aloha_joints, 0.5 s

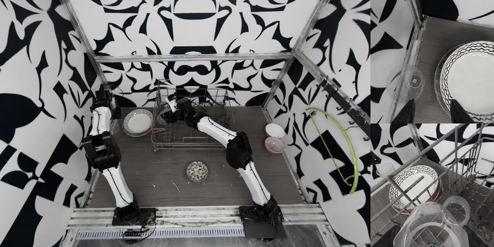R joints 41 139 128 -16 -11 8, 505 160 199, 55 70 -45, 70 -69 -21, 68. L joints 21 121 112 -44 1 7, 519 478 173, 55 16 -82, 22 -97 -5, 40. Camera -129 63 888, 63 -1 -78, -2 -100 0
[0.361, 2.108, 1.953, -0.776, 0.020, 0.115, 0.47, 0.718, 2.427, 2.226, -0.276, -0.184, 0.139, 0.78]

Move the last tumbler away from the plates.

[0.372, 2.177, 2.020, -0.838, -0.040, 0.122, 0.46, 0.727, 2.467, 2.242, -0.264, -0.178, 0.153, 0.32]
